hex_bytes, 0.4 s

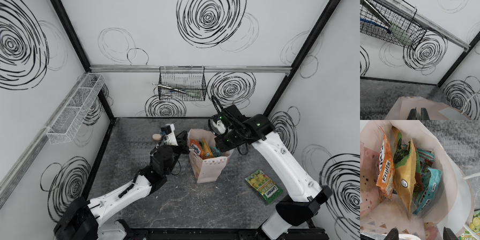R 190 584 384, -12 93 36, 92 -4 40, 44. L 24 562 430, 42 -1 91, 78 -50 -37, 5. Camera 892, 0 74 67, 100 -1 0

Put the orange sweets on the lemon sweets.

7F078291B87979784F882800800800800800800FFF
